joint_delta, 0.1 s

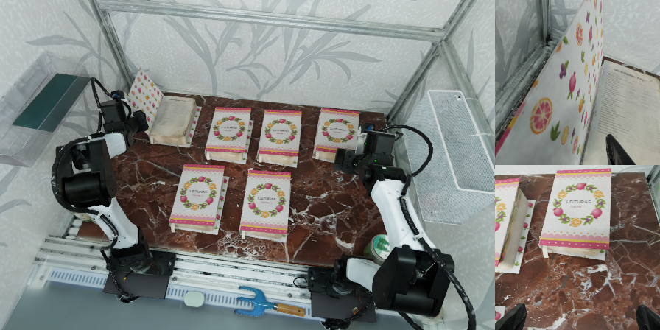R joints -3 67 50 -28 1 0, 341 -321 188, 70 -3 -72, -5 -100 0, 93. L joints 18 101 56 13 6 -9, 472 428 139, 85 12 -52, 27 -94 21, 45. Camera -183 -19 918, 54 3 -84, 9 -100 2

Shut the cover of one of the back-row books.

L441460536402405610499
